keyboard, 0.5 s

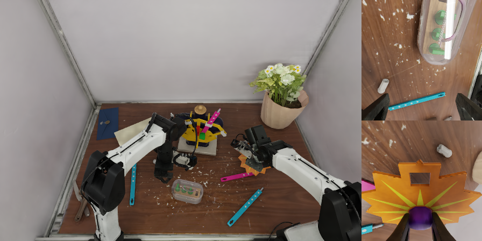R 311 783 447, 22 88 42, 53 -47 70, 29. L -67 760 380, -1 99 -16, -9 -16 -98, 91. Camera 885, -1 76 65, 100 2 0

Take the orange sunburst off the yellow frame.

R> d94 f20 w84 k23 q24 l8 x29 L> d66 s42 i6 e12 l3
